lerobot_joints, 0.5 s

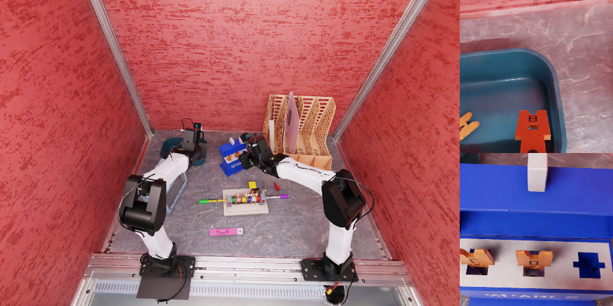R joints 38 112 83 -11 6 4, 441 16 147, 66 38 -65, 51 -86 2, 38. L joints -10 97 68 -10 -7 -1, 475 233 167, 77 -2 -63, -8 -99 -7, 16. Camera -135 86 872, 63 0 -77, 2 -100 2
{"right_j1.pos": 37.7, "right_j2.pos": 112.1, "right_j3.pos": 82.5, "right_j4.pos": -10.7, "right_j5.pos": 5.5, "right_j6.pos": 4.1, "right_grip.pos": 43, "left_j1.pos": -10.4, "left_j2.pos": 97.2, "left_j3.pos": 67.9, "left_j4.pos": -10.3, "left_j5.pos": -7.1, "left_j6.pos": -1.2, "left_grip.pos": 17}

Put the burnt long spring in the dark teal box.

{"right_j1.pos": 37.6, "right_j2.pos": 112.7, "right_j3.pos": 82.8, "right_j4.pos": -9.6, "right_j5.pos": 5.2, "right_j6.pos": 5.4, "right_grip.pos": 43, "left_j1.pos": -9.2, "left_j2.pos": 102.4, "left_j3.pos": 70.0, "left_j4.pos": -3.2, "left_j5.pos": -12.2, "left_j6.pos": -7.1, "left_grip.pos": 12}
